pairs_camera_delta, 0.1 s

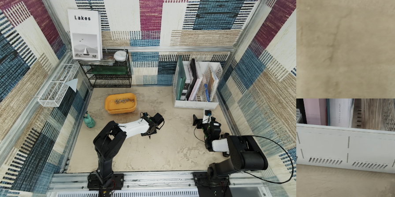R 373 122 929, 0 -60 80, 100 -3 -2, 89. L -6 229 935, -8 32 94, 98 -14 13, 4. Camera 904, 0 -62 -79

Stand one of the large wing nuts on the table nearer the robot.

R: position x=+0 y=+0 z=+0 | L: position x=+2 y=+3 z=+0 rotation rx=-0.4 ry=+1.3 rz=-0.2 grip=-4
